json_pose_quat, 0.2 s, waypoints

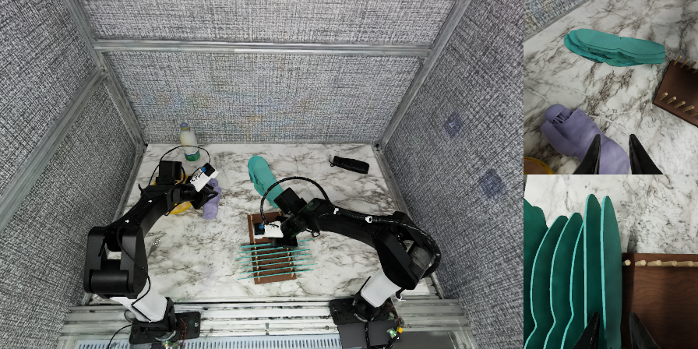R 221 -37 65, -3 49 -87, 100 5 0, 29. L 396 164 136, 42 -66 -62, -84 -55 1, 25. Camera -123 50 896, 61 -7 -79, -8 -100 3
{"right": {"position": [0.221, -0.037, 0.065], "rotation": [0.185, -0.666, -0.701, -0.176], "gripper": 0.029}, "left": {"position": [0.396, 0.164, 0.136], "rotation": [0.212, 0.794, -0.425, 0.379], "gripper": 0.025}}

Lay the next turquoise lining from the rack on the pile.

{"right": {"position": [0.228, -0.035, 0.055], "rotation": [0.188, -0.665, -0.700, -0.179], "gripper": 0.000}, "left": {"rotation": [0.213, 0.794, -0.426, 0.379], "gripper": 0.026}}
